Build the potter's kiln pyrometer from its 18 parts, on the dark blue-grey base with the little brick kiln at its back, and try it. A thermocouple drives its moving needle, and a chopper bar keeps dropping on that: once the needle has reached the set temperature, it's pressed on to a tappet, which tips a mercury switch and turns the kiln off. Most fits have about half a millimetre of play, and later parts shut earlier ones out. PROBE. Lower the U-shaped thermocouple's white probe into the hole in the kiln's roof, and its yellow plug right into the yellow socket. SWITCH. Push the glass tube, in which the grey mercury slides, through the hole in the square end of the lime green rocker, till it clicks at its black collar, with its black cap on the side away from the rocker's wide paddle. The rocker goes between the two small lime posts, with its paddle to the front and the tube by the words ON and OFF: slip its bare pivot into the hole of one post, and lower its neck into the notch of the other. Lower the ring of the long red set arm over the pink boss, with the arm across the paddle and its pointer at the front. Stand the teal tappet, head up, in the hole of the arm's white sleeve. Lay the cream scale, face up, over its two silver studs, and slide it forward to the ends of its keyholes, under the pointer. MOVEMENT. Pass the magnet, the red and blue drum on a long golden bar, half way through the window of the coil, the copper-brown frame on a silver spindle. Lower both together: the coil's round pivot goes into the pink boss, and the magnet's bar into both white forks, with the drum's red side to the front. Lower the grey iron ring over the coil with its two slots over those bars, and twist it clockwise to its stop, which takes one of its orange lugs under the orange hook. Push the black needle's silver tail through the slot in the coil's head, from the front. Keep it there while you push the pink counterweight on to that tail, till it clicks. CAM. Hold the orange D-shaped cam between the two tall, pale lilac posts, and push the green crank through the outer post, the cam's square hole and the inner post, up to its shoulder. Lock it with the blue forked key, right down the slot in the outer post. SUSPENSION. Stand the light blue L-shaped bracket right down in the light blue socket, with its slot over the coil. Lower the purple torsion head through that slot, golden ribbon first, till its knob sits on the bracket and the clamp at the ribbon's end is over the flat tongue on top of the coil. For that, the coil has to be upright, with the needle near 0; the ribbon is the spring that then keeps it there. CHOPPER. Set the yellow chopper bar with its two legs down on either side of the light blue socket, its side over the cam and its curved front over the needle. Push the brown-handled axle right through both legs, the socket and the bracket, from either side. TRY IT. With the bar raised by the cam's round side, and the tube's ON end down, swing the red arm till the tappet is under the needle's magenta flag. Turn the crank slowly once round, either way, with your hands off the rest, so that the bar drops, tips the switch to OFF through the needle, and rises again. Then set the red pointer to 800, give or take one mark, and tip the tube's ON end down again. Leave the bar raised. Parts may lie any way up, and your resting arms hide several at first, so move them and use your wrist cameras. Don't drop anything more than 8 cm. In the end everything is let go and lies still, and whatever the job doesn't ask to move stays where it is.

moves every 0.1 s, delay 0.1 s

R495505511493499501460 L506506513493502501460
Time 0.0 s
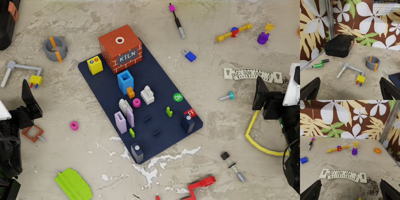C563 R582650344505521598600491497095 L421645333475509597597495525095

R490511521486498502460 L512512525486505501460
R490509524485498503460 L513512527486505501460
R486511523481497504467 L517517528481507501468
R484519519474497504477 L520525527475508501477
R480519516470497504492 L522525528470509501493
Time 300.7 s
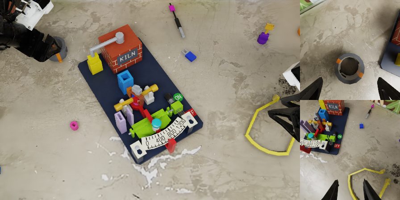C563 R568634317453568556576498566042 L434661377537581545582494443087

L505509508
L507512511502499502500
L508514512502499502500
L506510509502499502500
L505508507502500503500
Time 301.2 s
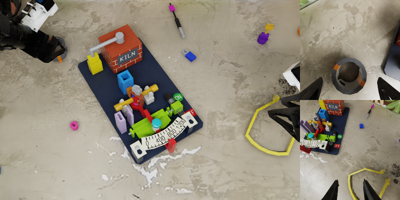C563 R568634317453568556576498566042 L436665379537581545582494443087

L503506507502500503500
L504506506501500503500
L504508505
L501507502
L497505500500500503500
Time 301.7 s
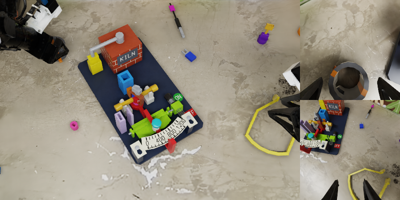C563 R568634317453568556576498566042 L437668380537581544582493443087

L496503499499500503500
L497503499499500503500
L498503499499500503500
L498503498499500503500
L498503498499500503500
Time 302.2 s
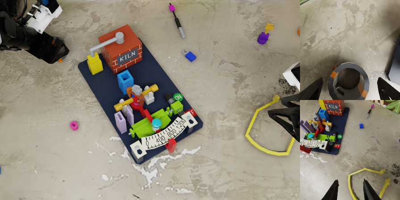C563 R568634317453568556576498566042 L437668380537582544582493443087

L498503498500500503500
L499503499
L499502499
L499502499
L500502499
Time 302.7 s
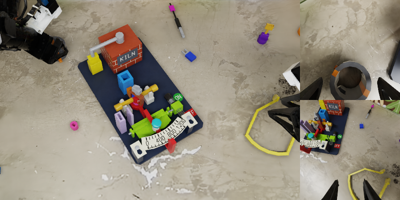C563 R568634317453568556576498566042 L436669380535582544582495443087

L501502499
L501501499
L501502498
L501501499
hold
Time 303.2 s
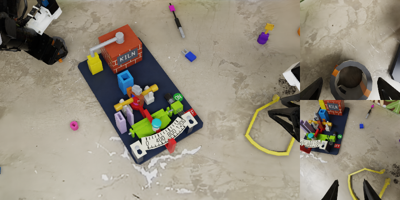C563 R568634317453568556576498566042 L436670380535583544582495443087

L500498501
L500498501
L500498500
L500498500
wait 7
L501498500500500500460
L501498500500500500460
L500498500500500500460
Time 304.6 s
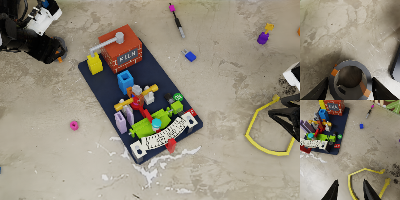C563 R568634317453568556576498566042 L436670380535583544582495443065

L500498500500500500460
L500498501500500500460
L500498500500500500460
L500498500
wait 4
L500498501
hold
hold
hold
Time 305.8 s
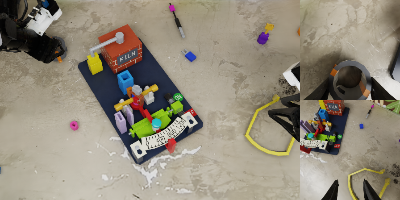C563 R568634317453568556576498566042 L436670380535583544582495443062

L500498501
L500498501
L500498502
L500498502
L500499502
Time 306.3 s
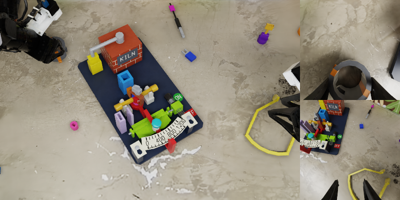C563 R568634317453568556576498566042 L436670380535583543582495443062

L500499502
L500499502
hold
L500499502
L500499502
L500499502
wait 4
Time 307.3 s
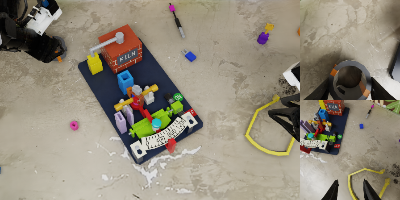C563 R568634317453568556576498566042 L436670380535583544582495443062

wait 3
L501489494497500500490
L501478488495500499490
L501459488494500499490
L501445489494500499490
L501436492494499499490
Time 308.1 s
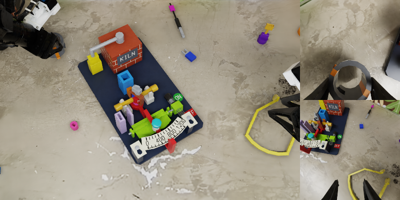C563 R568634317453568556576498566042 L436663380535584542582494443062

L501438490493498499490
L514448481490493500490
L527460474488488501490
L538483468486485502490
L541494467486484503490
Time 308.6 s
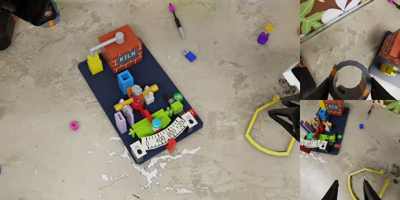C563 R568634317453568556576498566042 L439637382533583546584496446062

L532498471489483503490
L526500475492482503490
L525501476495481504490
L525502476496481504490
L527502475498481503490
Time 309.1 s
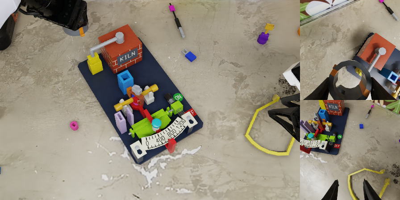C563 R568634317453568556576498566042 L459634372525588541591493459062

L528503475499481503490
L524504475500481503490
L523503475501481503490
L521504474502480502490
L520503473503480502490
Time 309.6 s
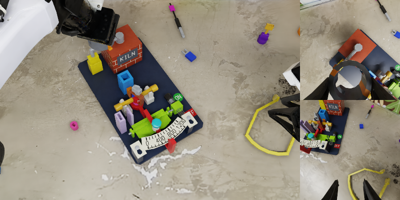C563 R568633317453568556576498566042 L475635362517589543596495473062

L519503472505480502490
L518502471507480501490
L516503470507480501490
L514503471508480500490
L510503475508481499490
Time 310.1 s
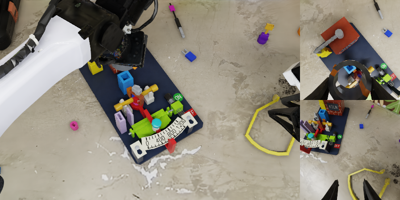C563 R568633317453568556576498566042 L489636348510587549599496488062

L505504479508483499490
L501503484507485499490
L497502490506487500490
L494505493505491501490
L492509495503494503490
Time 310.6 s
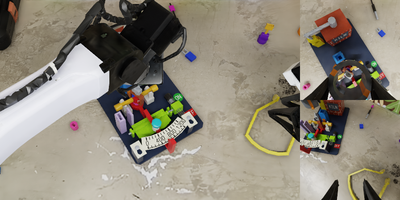C563 R568633317453568556576498566042 L496636340507583555600492500062

L491512495502496504490
L492511496501497504490
L493511495501498504490
L493510495501498504490
L493511494501498504490
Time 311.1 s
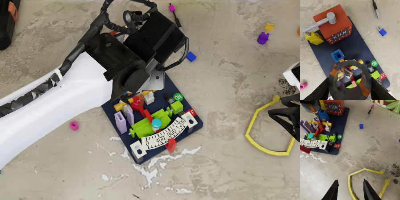C563 R568633317453568556576498566042 L497639338506583555600492501062

L492509495501498504490
L491506496501498504490
L491503498501497504490
L491503498502497504490
L490503498502497504490
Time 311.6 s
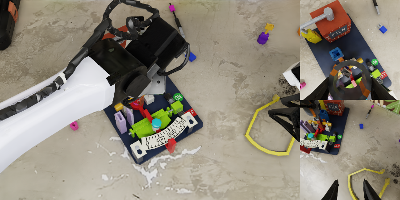C563 R568633317453568556576498566042 L497641337506583555600493500062

L490503498501497504490
L491502499501497503490
L493501499501498502490
L495502498
L497501499
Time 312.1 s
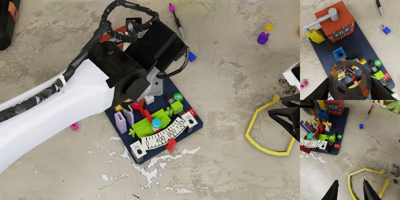C563 R568633317453568556576498566042 L495642337503582556600495502062

hold
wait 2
L502506501
L504512502501500499490
L504520502
L504524502
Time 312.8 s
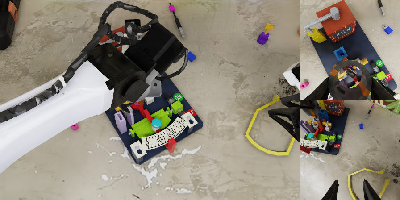C563 R568633317453568556576498566042 L495642337502582557600496503062

L504517503
L505514505
L505514505
L504516504
L503514503
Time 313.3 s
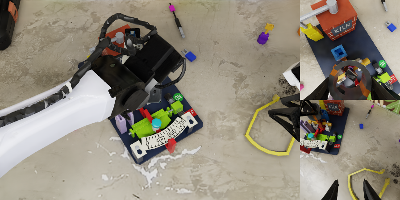C563 R568633317453568556576498566042 L495649337503582557600495502062

L503513502
L502514502
L501517500
L500517500498500501490
L501514501
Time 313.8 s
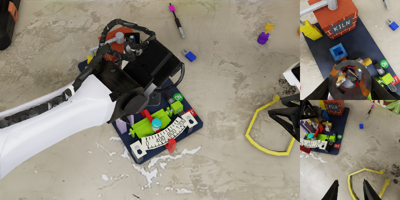C563 R568633317453568556576498566042 L494652336503582558600495503062

L502510502
L502510502
L502510501
L502511502
L502511502
L502510501
L501509500
L500505500
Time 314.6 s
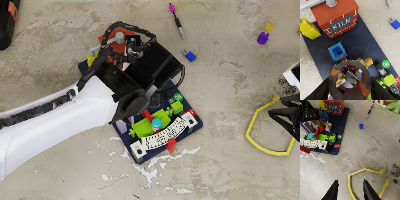C563 R568633317453568556576498566042 L495654337502582557600495503062

hold
hold
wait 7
L500503500
L500506501
L500509501
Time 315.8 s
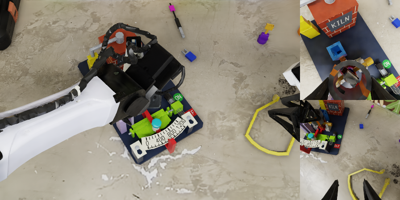C563 R568633317453568556576498566042 L495654337503582557600495502062

L500507502
L500504502
L501500502
L501498502
L500498502
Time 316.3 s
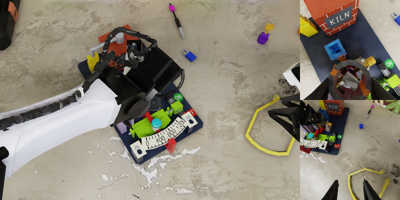C563 R568633317453568556576498566042 L495657336503583556600495502062

L500499502
L500499502
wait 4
L498500501
L498500501
hold
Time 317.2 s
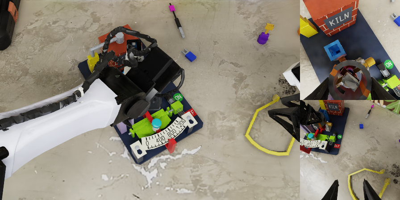C563 R568633317453568556576498566042 L495657337503582557600495502062

hold
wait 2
L500504500
L501506500
L501508501
L501510501
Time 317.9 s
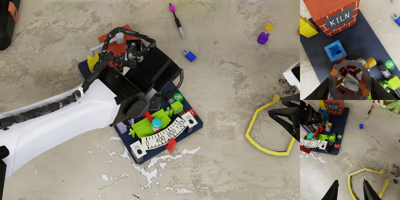C563 R568633317453568556576498566042 L495658337503582557600495502062

L501509501
L501509501
L501510501
L501512500
L500513500
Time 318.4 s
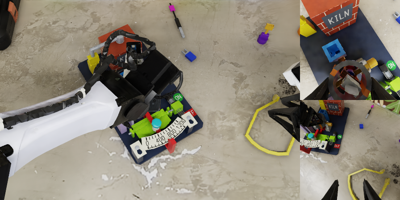C563 R568633317453568556576498566042 L495660337503582557600495502062

L500515500
L499514499
L500508499
L500504500
L500504500
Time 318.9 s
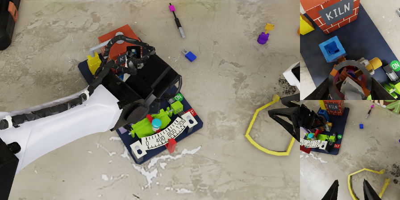C563 R568633317453568556576498566042 L495663337503582557600495502062

L500504500
L500504500
L500504500
L500504500
L500504500
L500504500
L500504500
L502502499499501500508
L504500499
L504503498
L503506498
L502509497
L502509497
L501508499
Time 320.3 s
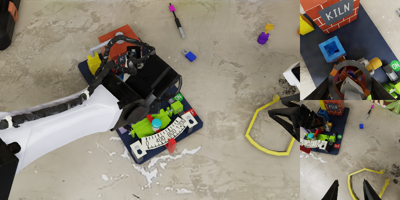C563 R568633317453568556576498566042 L495663337503582557600495502063

L500506500499500501500
L500507500
L500507500
L500506500
L500507500
L500507500
L500506500
L500507500
L500507500
L502504500499501500500
L504502500499501499500
L505501500
L504504499
L504507498
L503510498
L502512497
L501511499499501500500
L500509500
L500510500
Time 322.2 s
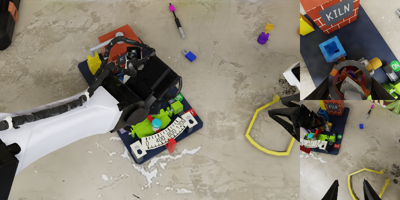C563 R568633317453568556576498566042 L495663337503582558600495502063

L500510500
L500510500
L500510500
L500510500
L500509500
L500510500
L500510500
L502506499
L505503499498500499500
L505502499
L504506499
L504509498
L503512498
L503515497
L503515497
L501514498498500500500
L500512500498500500500
L500513500
L500512500
L500513500
L500512500
L500512500
L500512500
L500513500
L500512500
L500505501
L500498502498499501500
L500499501
L500500500498500500500
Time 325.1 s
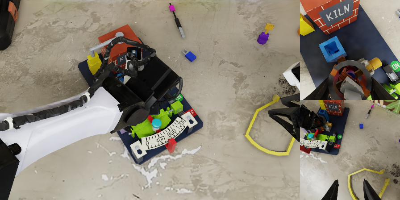C563 R568633317453568556576498566042 L495663337502581558600496502063

hold
hold
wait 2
L501498501500501500514
L502497502501501500505
L500496502501505500500
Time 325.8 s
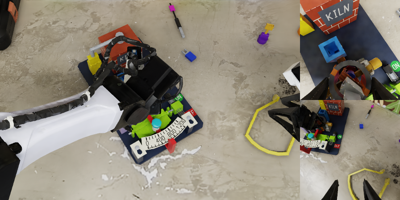C563 R568633317453568556576498566042 L495663337502582558600496502070

L500496502502509500495
L500497501501508500500
L501496498501505500500
L503493496501503499500
L503493496
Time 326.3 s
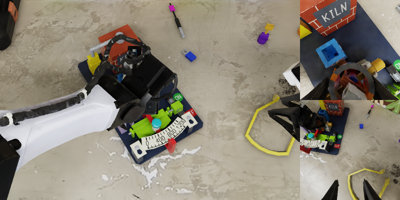C563 R568633317453568556576498566042 L494664338505582557600497496067

L503493496
L503492496
L503492496
L503492496
L502493497
L501493498
L502495500
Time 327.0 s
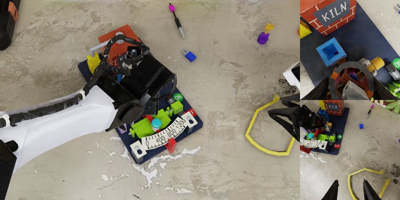C563 R568633317453568556576498566042 L494664338506582557600496495067

L501496500
L501498500
hold
hold
hold
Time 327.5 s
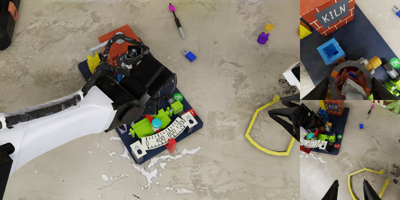C563 R568633317453568556576498566042 L494663337507582557600495495067

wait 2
L500499501500500500460
L500499501500500500460
L499500501500499501460
L499500501500500501460
L499500501500500501460
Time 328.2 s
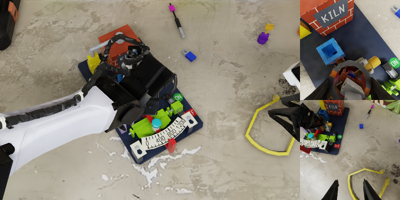C563 R568633317453568556576498566042 L495663337507582557600495495062

hold
hold
hold
hold
hold
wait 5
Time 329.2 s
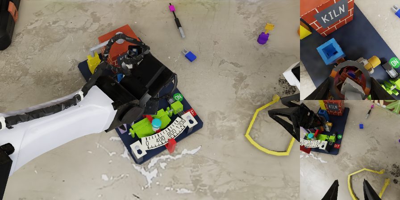C563 R568633317453568556576498566042 L495662337507582557600496494062

L498509494497501502508
L497516489495502504500
L496522485493503506500
L496526482491504507500
L496526483492504506500
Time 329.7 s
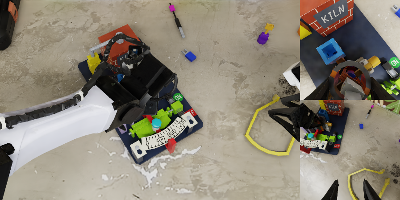C563 R568633317453568556576498566042 L495663337507582557600496494062

L497524485493503505500
L498520489494508503500
L499516492495513502500
L498517491494516502500
L498518488493518500500
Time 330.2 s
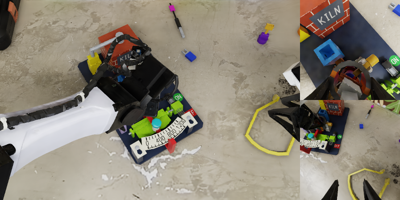C563 R568633317453568556576498566042 L495663337508582557599499488062

L499518487493519500500
L499519487493519500500
L498519486493519501500
L498519486493520501500
L498519486493520501500
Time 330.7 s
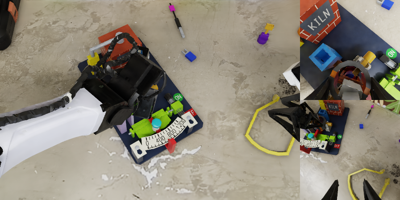C563 R568633317453568556576498566042 L495663338518582555596499471062

L498519486493520501500
L498519485493520502500
L498519485493520502500
L497519485493520502500
L497519485493521502500
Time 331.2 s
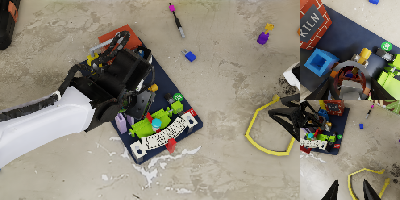C563 R568633317453568556576498566042 L494663338528582550589498454062

L496519486494519501500
L494520486494517501500
L494520487494512502500
L493520487494508502500
L493520487494507503500
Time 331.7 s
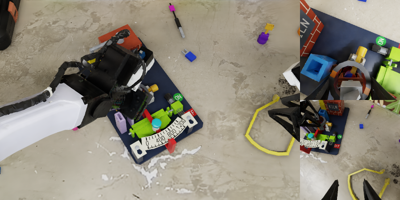C563 R568633317453568556576498566042 L494663338535582545581497442062

L493520487494506503500
L493519487494506503500
L493520487494505503500
L493519487494505503500
L493519487494504503500
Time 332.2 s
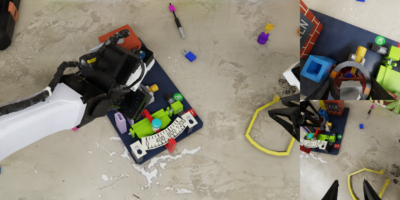C563 R568633317453568556576498566042 L495663338537582544580497440062

L493519487494503503500
L493519487494503504500
L493519487494503504500
R502498515499502499500 L496513490495502502514
R503495530499505498500 L499506494497501500510
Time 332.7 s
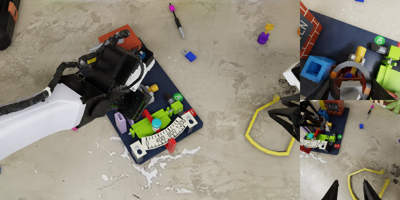C563 R568634317453568556576498565042 L494663338537582544579497439064

R506492544498508497500 L504496500500499497505
R505492536500507498500 L506492503501499496500
R505492537501508498500 L503488499501499496500
R503495539500508498500 L499484495500500496500
R500496548499508498500 L496479492500501497500
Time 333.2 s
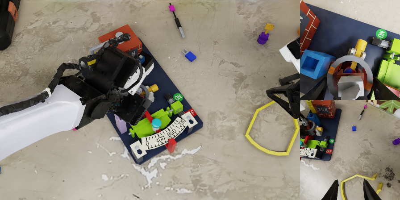C563 R569632329458571556579499561042 L493665336535584542578498438072

R501497541500508498500 L497479493501501496500
R500498540501509498500 L494473499505502495500
R499498541501509498500 L490471503509504493500
R496499549501510498500 L485466507512505492500
R498500542502509499500 L486467510513503493500
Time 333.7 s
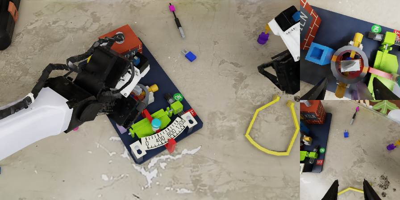C563 R567633344464574557583498556042 L490660333538583540574498433072

R496503540502509499500 L483466517516502494500
R494503541502509499500 L479465523519501495500
R489504548502508499500 L474463527522501495500
R492503539502507500500 L477464528520499495500
R491506537502508500500 L479461530523499495500
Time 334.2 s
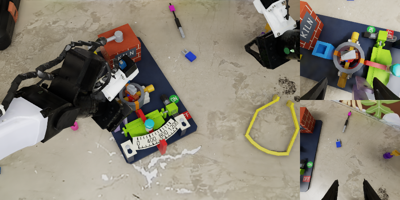C563 R563635358469574559587497549042 L484657331545578543568501426072

R489507538503508500500 L481458531526500495500
R484509545503508500500 L478457530528500496500
R488508537503507500500 L490465520521502496500
R488510535503508500500 L494468514520504497500
R486510536503509500500 L493469512521505497500
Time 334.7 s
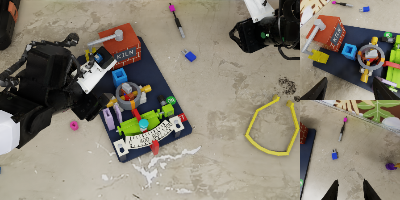C563 R558640370473575561590497544042 L473650338544568558567518428072

R481512543504509500500 L488468511522505497500
R485511535503507500500 L494468511519505496500
R485514532503507501500 L496467509519506496500
R484515532504508501500 L495468507519506497500
R478516538505509501500 L490469504520506497500
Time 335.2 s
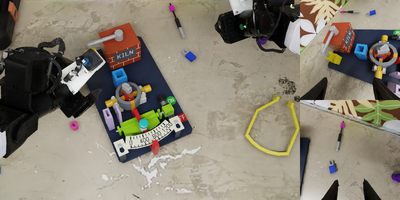C563 R552645380476574563592497539042 L467646341544561566564531430072

R481515531504507501500 L495471505518505497500
R481517529503507501500 L496470504518505497500
R481518529504508502500 L496469503519506498500
R476520534505509502500 L491468502520505499500
R480519527504507501500 L495470503518505498500
